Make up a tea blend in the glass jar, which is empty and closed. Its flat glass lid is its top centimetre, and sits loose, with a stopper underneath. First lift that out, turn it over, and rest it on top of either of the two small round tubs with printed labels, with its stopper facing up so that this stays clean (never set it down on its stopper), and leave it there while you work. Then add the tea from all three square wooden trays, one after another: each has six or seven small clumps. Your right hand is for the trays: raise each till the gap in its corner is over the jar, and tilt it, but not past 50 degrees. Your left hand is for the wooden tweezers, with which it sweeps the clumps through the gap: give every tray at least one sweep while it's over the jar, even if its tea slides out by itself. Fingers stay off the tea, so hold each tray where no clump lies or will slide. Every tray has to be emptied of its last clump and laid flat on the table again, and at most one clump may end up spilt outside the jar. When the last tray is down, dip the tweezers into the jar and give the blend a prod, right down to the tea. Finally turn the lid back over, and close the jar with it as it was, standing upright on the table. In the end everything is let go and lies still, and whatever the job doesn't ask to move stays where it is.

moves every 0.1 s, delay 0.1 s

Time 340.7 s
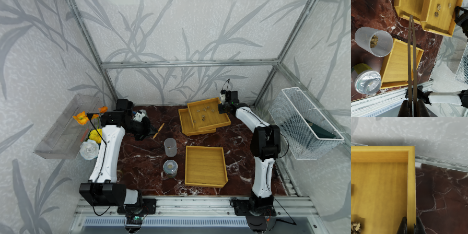C550 R575689431497569572598488516009 L472649353564571527566430529008

R460448498510495504492
R459445498511496504492
R455444498511495504492
R463448498510496505492
R461450497510495505492
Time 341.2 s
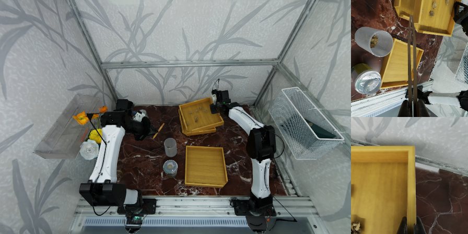C550 R560685429493568573596486523009 L472649353564571527566430529008

R461454497509496505492
R463455497508496504492
R460455497508496505492
R463462498507496505492
R468472498505496504492
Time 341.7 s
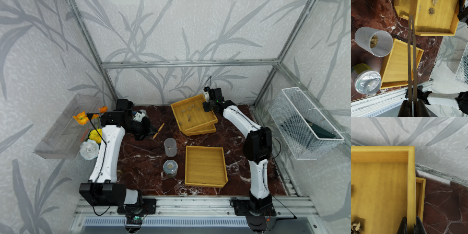C550 R546675427488564576595484528009 L472649353564571527566430529008

R478481500503498504492
R481486501503498503492
R482487501503499503492
R480485501503498504492
R479482501504498504492
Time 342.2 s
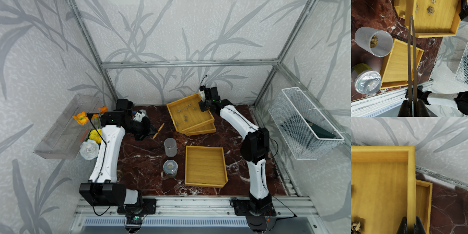C550 R540673426486563576594483531009 L472649353564571527566430529008

R481480502504498505492
R483481502504499505492
R483482502504499505492
R483483501504499505492
R484484501504498505492
